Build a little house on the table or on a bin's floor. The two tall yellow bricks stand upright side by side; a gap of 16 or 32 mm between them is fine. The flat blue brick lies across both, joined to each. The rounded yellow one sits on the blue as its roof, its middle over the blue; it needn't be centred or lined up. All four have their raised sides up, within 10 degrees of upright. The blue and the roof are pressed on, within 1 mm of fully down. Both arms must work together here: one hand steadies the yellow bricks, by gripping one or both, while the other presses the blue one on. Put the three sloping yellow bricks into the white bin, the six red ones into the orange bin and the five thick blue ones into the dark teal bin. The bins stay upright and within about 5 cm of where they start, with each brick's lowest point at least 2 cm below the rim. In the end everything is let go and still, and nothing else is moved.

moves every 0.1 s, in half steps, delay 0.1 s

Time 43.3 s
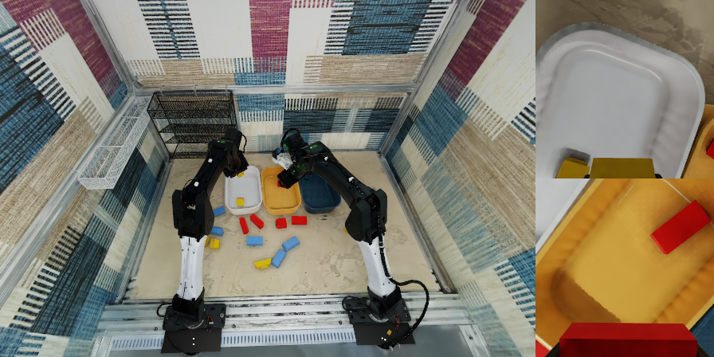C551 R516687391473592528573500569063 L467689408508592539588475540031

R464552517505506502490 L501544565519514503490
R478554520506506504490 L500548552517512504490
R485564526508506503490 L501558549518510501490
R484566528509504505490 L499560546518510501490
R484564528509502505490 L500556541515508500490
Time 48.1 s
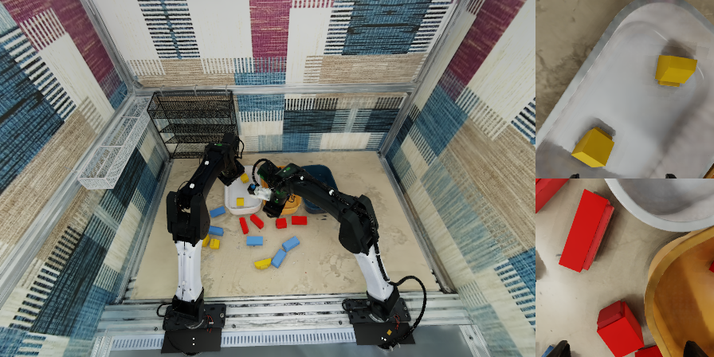C551 R502698362482598510536497593060 L461691395501596530573479566045

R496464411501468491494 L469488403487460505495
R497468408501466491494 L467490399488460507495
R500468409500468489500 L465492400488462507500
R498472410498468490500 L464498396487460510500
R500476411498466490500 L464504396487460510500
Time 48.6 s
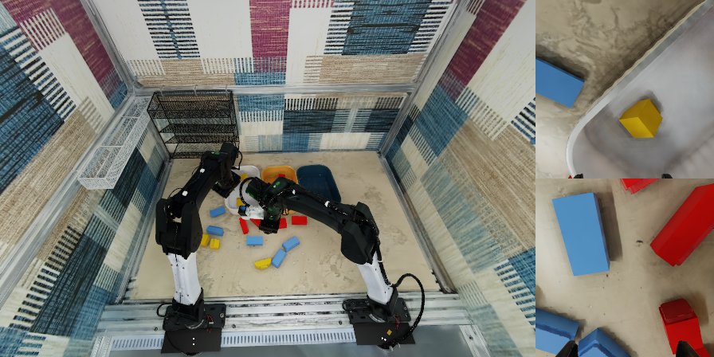C551 R497699345487599505515496599053 L458692380495597522558485580041

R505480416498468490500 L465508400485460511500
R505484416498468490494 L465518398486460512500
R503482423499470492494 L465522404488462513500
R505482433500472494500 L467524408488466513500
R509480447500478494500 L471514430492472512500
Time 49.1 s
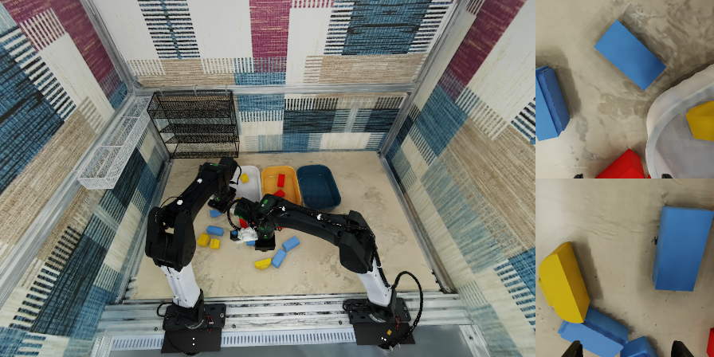C551 R493702329494600501493498600048 L454697364488599511540494591041

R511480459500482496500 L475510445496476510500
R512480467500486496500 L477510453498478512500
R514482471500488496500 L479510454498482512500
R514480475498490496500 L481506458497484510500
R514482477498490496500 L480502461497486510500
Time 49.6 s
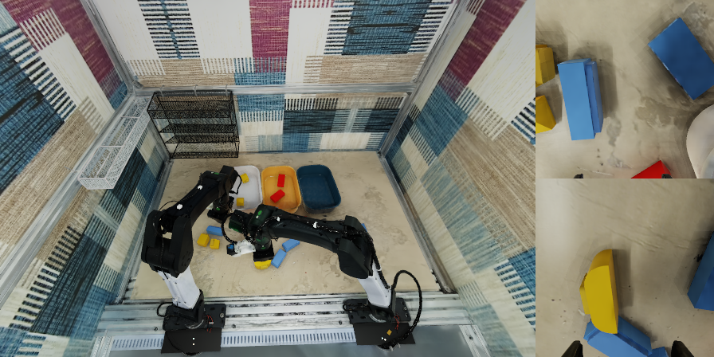C551 R492704321497600501483499598048 L452701357485599507529498596041

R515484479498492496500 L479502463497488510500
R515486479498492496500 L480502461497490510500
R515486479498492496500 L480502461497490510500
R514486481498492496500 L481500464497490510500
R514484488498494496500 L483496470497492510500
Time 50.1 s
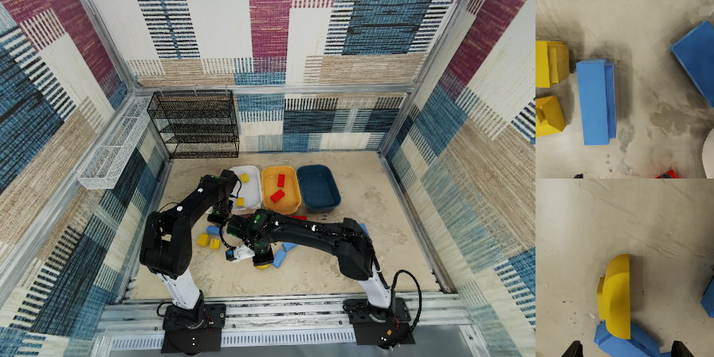C551 R492705319498600500479499598048 L451703354484599505525499597041

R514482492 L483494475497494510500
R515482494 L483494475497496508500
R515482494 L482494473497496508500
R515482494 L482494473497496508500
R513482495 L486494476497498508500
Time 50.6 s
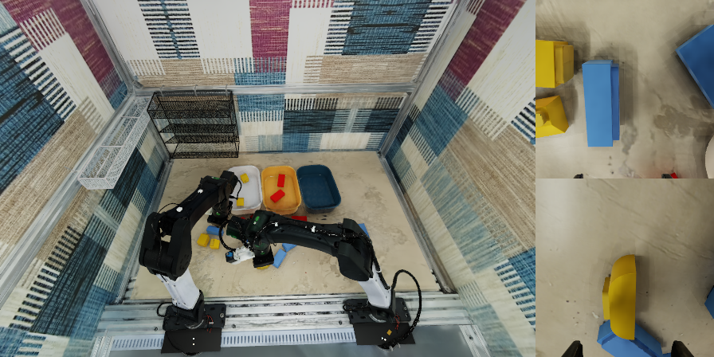C551 R492705318499600500477500597048 L450703353483598506522499597041

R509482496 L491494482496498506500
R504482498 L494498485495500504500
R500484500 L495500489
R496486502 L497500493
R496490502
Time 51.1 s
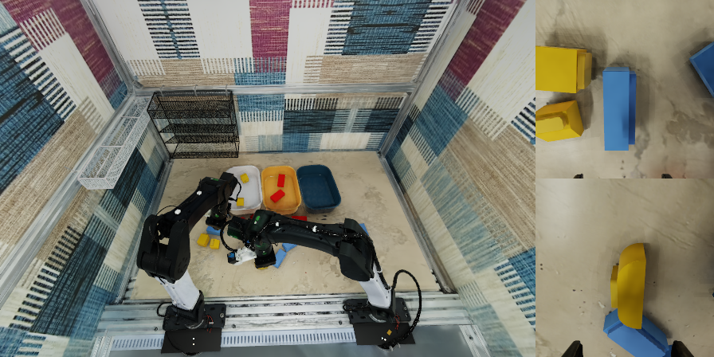C551 R494703317501600499476501597048 L449703351479598504521500598041

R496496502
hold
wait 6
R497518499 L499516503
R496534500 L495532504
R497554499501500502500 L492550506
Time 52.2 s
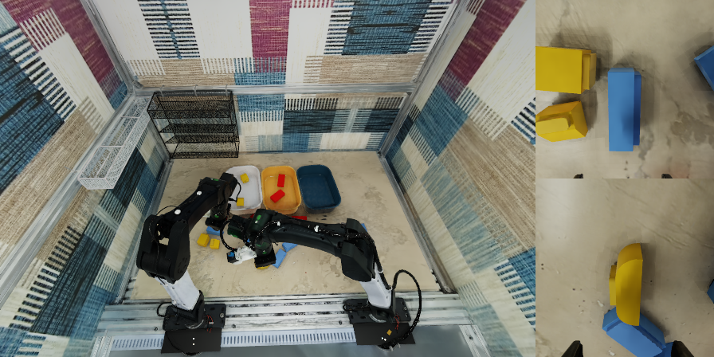C551 R493703317499600500476500597048 L449703350479598503521502598041

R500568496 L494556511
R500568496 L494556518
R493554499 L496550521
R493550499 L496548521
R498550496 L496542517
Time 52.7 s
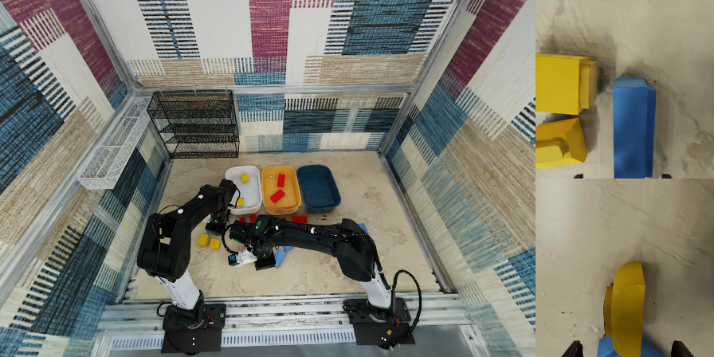C551 R493710317498600501476499597048 L447711349479598503522501598041

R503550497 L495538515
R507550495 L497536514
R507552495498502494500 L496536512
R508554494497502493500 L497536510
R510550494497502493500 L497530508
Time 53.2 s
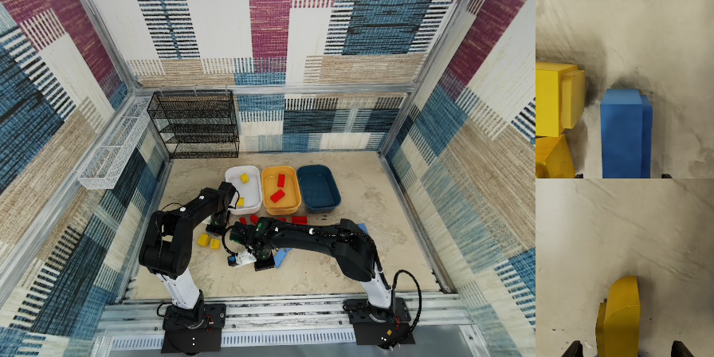C551 R492713318495600502476497597048 L446715350479598504522500598041

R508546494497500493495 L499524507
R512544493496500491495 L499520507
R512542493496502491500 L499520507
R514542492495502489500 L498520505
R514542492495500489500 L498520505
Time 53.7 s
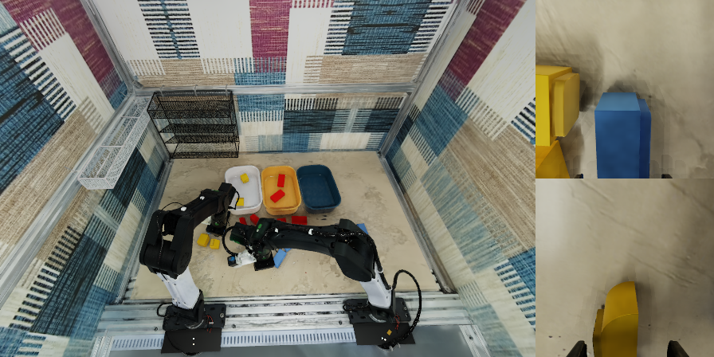C551 R491714318494600502476497597043 L446716351480598505522499598041

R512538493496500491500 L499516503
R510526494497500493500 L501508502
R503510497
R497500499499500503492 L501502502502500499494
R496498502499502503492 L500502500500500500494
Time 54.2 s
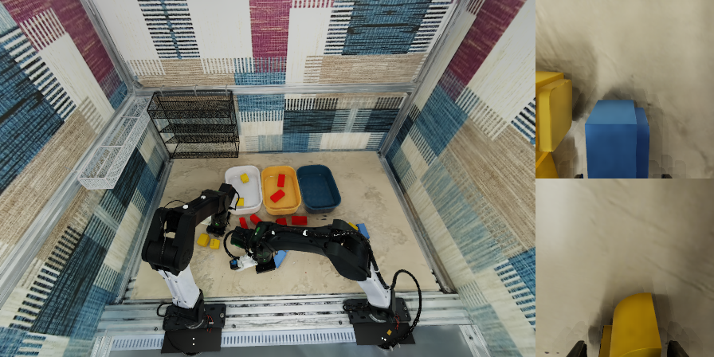C551 R493719317499600500476500597041 L446719351479598504522500597040

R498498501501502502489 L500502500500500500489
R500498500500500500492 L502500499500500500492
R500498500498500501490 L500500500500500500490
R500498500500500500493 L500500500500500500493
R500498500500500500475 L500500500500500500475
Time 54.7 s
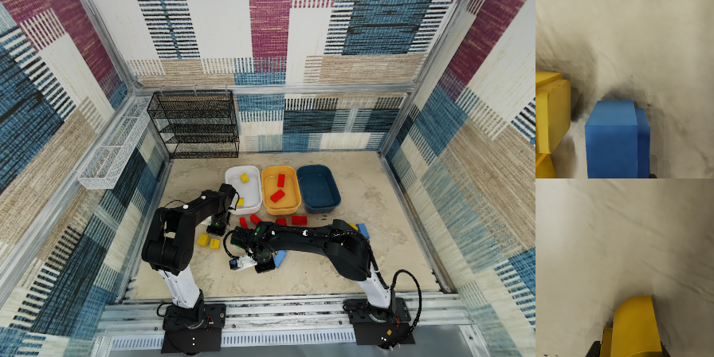C551 R493719317499600500476499597025 L446719351479598504522500597025

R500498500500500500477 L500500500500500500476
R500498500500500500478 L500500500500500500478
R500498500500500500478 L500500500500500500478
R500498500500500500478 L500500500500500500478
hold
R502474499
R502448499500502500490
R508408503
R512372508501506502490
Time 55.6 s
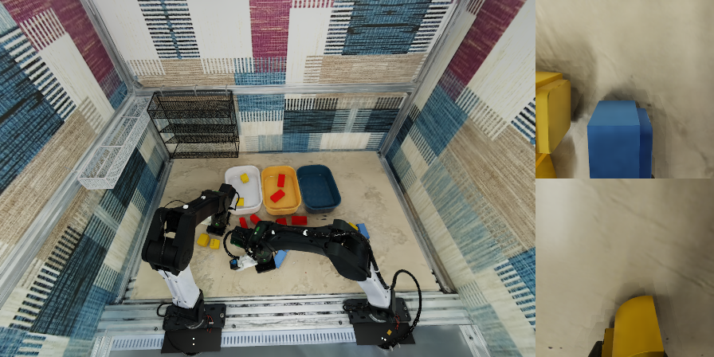C551 R493718317500600500476500597023 L446719351479598504522500597023

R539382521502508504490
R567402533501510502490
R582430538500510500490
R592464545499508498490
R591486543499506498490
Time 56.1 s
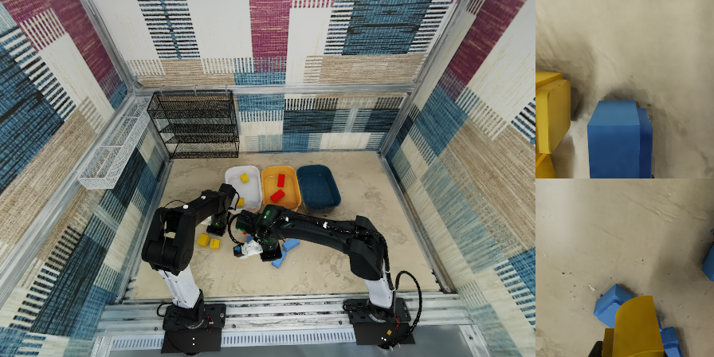C551 R500701321498600500482500598023 L446719351479598504522500597023

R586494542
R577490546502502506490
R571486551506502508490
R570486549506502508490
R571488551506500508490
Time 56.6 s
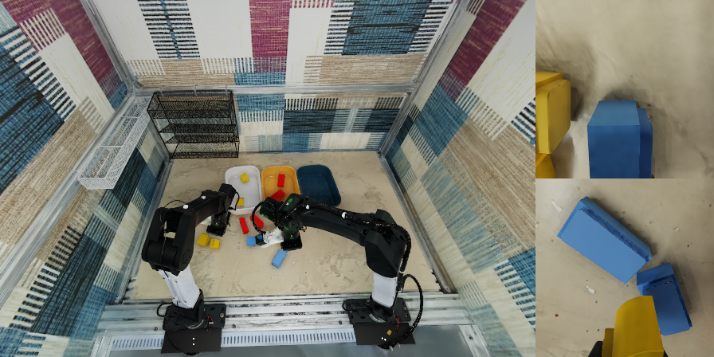C551 R518703329502600498488503599023 L446719351479598504522500597023

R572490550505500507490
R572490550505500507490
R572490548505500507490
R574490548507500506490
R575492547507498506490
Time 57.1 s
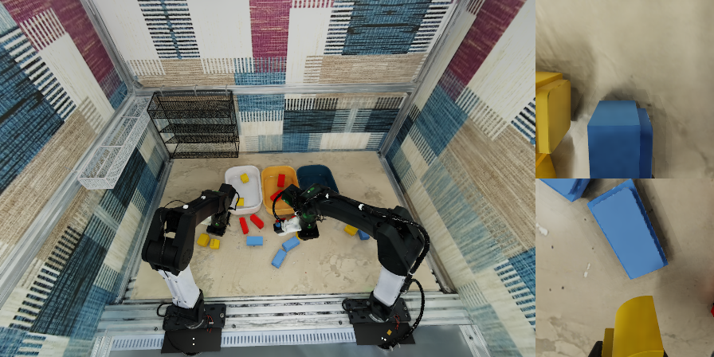C551 R534704339501600497493503600023 L446719351479598504522500597023

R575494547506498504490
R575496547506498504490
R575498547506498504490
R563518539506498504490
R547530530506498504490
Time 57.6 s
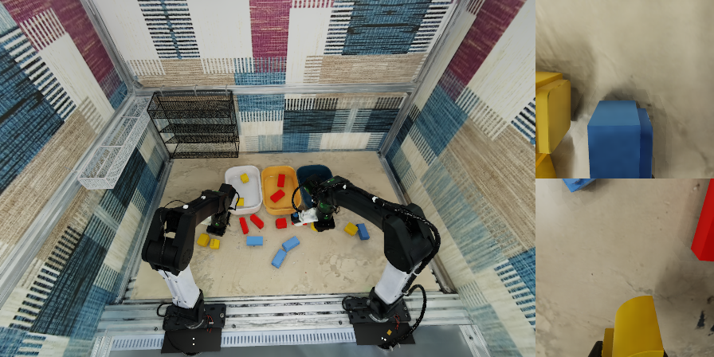C551 R549706348501600497498503600023 L446719351479598504522500597023

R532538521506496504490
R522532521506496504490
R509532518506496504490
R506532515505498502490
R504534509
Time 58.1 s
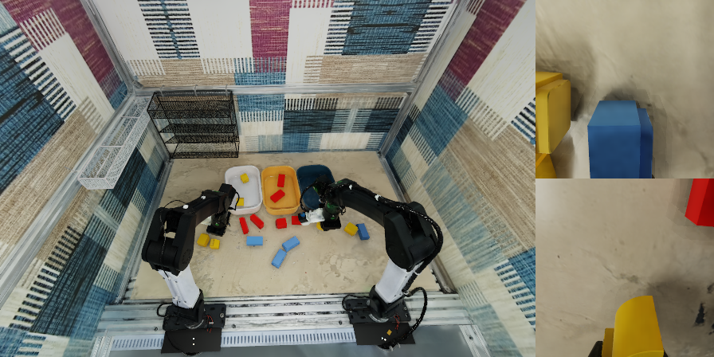C551 R555711350500600499498501600023 L446719351479598504522500597023

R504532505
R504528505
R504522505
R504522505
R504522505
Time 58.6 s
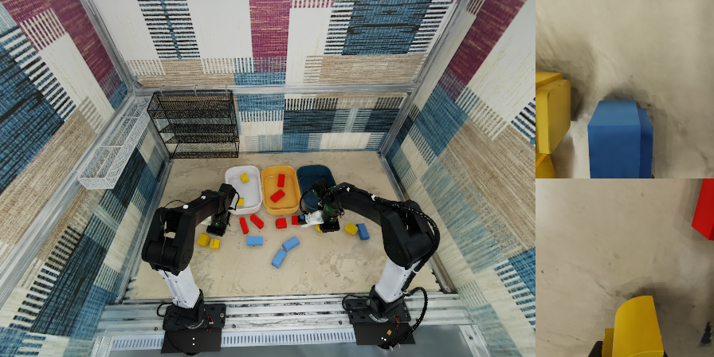C551 R555716351499600500498500600023 L446719351479598504522500597023

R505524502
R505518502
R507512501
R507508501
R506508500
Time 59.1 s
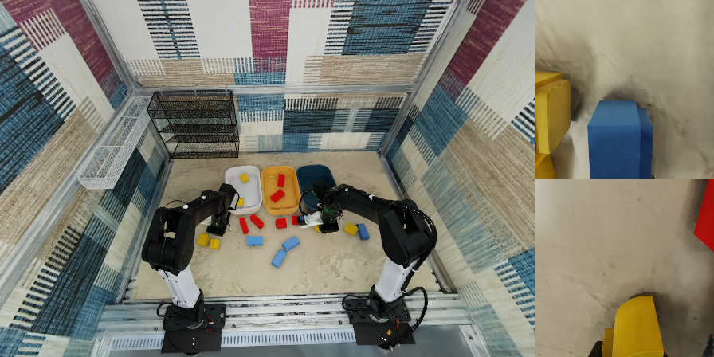C551 R555718352499600501498499600023 L446719351479598504522500597023

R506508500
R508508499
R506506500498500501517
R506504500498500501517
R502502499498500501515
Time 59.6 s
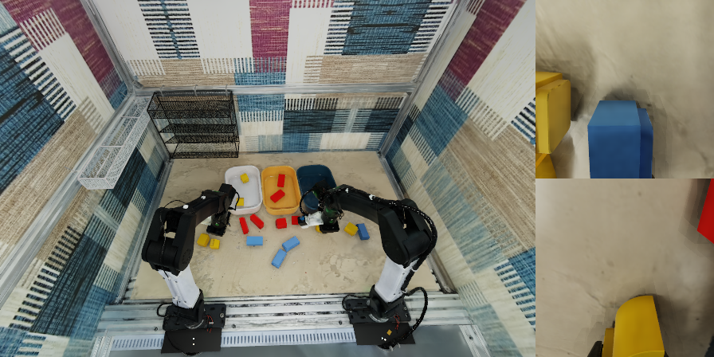C551 R555719352499600501498499600031 L446719351479598504522500597023

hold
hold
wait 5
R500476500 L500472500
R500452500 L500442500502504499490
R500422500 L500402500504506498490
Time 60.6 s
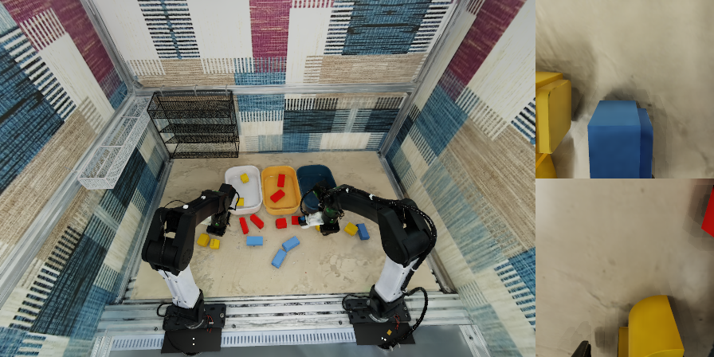C551 R556719351499600499498501600039 L446718351479598504522501597023

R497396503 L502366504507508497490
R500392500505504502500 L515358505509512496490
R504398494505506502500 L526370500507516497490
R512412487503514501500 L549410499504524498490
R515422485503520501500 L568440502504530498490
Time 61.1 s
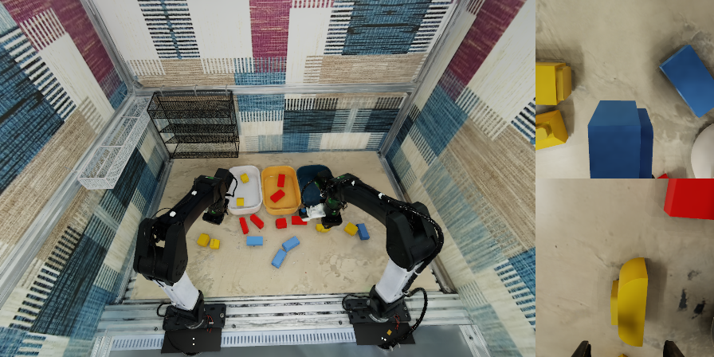C551 R555705352499600500498500600039 L448698355482598512527494596023

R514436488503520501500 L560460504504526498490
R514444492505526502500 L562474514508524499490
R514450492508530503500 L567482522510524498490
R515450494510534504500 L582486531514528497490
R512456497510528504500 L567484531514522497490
